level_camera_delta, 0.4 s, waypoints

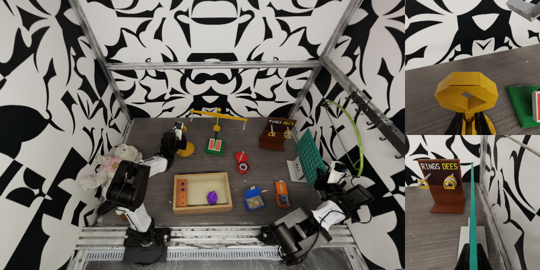R 538 711 359, 9 28 96, 100 1 -10, 5. L -109 747 597, 29 33 90, 95 0 -30, 12. Camera 903, 0 78 62, 100 0 0

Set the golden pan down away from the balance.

R500525499498502501495 L500500500500500500490
